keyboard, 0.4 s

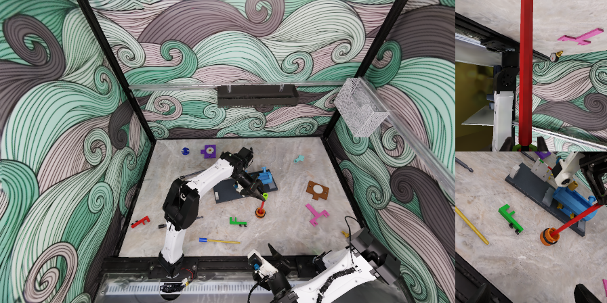R 109 735 136, -27 48 83, 72 -48 51, 69. L 135 718 344, 73 51 -47, 53 2 85, 21. Camera 905, -2 77 64, 100 2 0

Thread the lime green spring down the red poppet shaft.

L> r1 x5
